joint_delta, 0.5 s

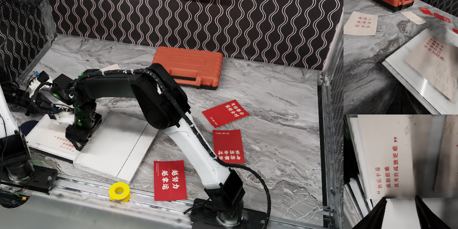R joints 73 131 108 -56 -2 -10, 140 165 57, 2 20 -98, 99 -13 0, 56. L joints 36 115 53 -44 54 95, 284 345 24, 35 -75 -56, -82 -54 20, 0. Camera -569 -286 938, 70 17 -70, 23 -97 0

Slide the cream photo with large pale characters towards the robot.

R500504485520500500499
